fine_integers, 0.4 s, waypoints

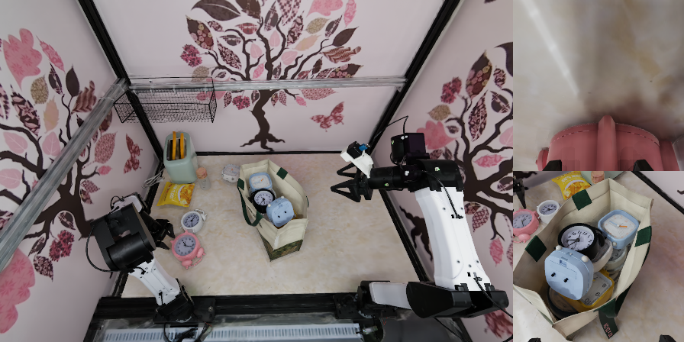R 267 -187 379, 38 73 -57, 86 -51 -7, 70. L 230 404 47, -12 -34 -93, 96 -28 -3, 43. Camera -116 60 891, 64 -1 -77, -2 -100 -1
26739,-18693,37940,-21123,-11544,-10438,6984,22972,40414,4684,23162,17547,-4538,4288

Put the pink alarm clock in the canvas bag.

26740,-18698,37884,-21133,-11536,-10418,6956,23302,39647,2231,23172,17575,-4216,4234
